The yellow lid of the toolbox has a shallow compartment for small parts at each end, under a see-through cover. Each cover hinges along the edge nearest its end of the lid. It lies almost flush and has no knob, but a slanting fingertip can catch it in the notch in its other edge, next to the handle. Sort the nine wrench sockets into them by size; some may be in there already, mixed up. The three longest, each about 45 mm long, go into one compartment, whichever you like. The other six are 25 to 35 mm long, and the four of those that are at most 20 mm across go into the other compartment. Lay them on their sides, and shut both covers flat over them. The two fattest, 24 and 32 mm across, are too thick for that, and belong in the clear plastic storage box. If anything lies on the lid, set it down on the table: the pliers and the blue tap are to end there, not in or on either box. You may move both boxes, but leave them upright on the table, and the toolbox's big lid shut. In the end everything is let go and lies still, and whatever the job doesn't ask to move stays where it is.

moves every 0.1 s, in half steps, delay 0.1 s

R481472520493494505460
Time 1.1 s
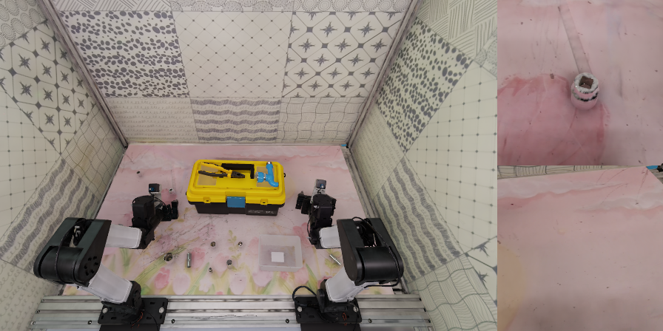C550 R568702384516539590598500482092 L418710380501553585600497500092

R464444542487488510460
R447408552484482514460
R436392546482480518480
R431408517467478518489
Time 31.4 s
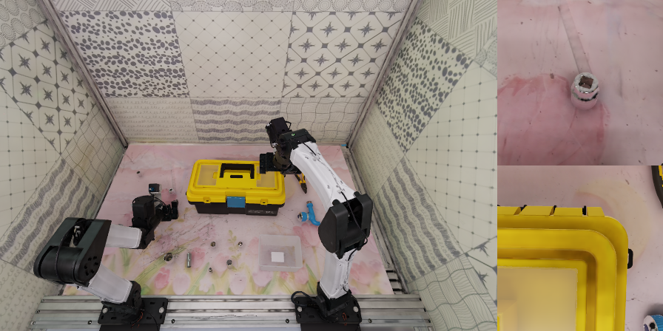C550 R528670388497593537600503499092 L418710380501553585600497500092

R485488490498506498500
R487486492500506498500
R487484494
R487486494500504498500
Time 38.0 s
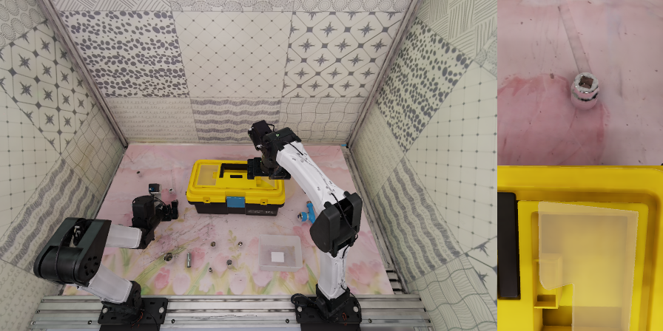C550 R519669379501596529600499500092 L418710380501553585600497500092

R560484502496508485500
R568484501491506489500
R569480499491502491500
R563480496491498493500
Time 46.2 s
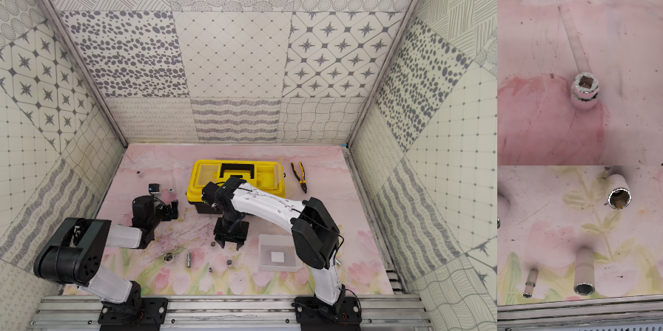C550 R487695325493596471599502483044 L418710380501553585600497500092

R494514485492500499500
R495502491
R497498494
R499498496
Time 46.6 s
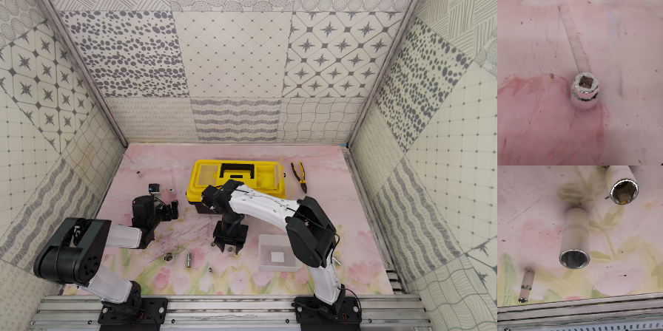C550 R487697323493594467598501482044 L418710380501553585600497500092

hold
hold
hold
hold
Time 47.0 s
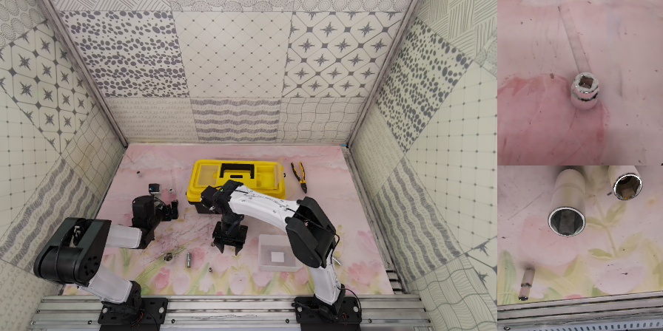C550 R486697323493594467598501482044 L418710380501553585600497500092

R503484506510512499500
R506472513518522498500
R510462517525532497500
R511454524529540498500
R511460528529544496500
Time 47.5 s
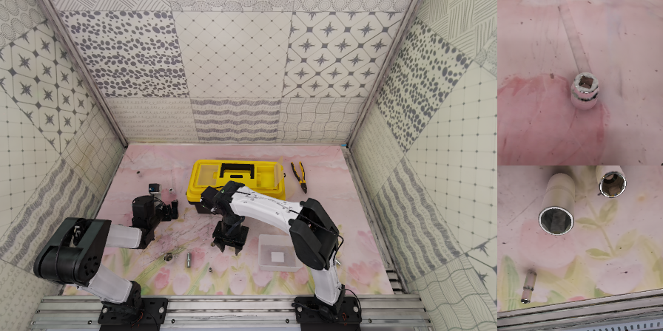C550 R487695323492596472596500473044 L418710380501553585600497500092

R512472530527548491500
R510488532524548489500
R508496533522550489500
R503500539522550489500
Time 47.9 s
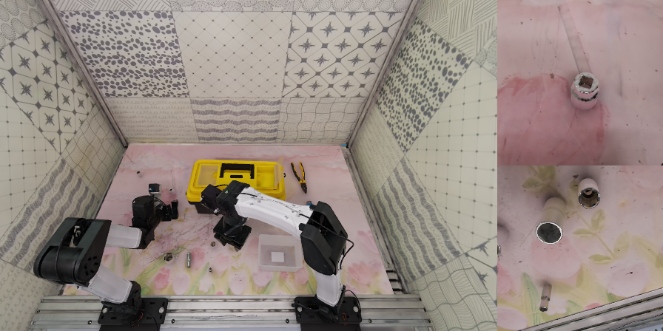C550 R488693326493598483589499454044 L418710380501553585600497500092

R499504542522550489500
R492508545522548489500
R488514549521546491500
R484514546519538492500
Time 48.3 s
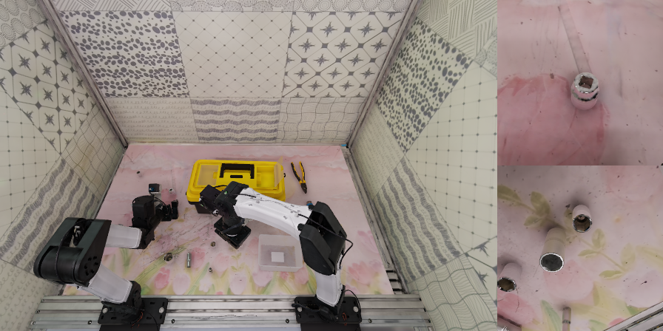C550 R488694330496600492576497435044 L418710380501553585600497500092

R485510542517532494500
R486524532514520498500
R489538525512512500500
R494548517510506499500
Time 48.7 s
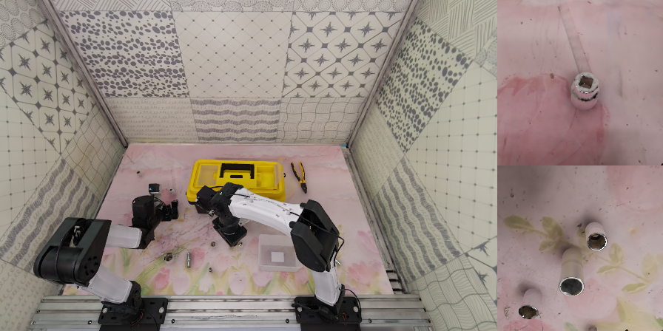C550 R486698334499600497566498425044 L418710380501553585600497500092

R498546514506504499500
R496540516506502499500
R494532515506502501500
R496528514506502499500
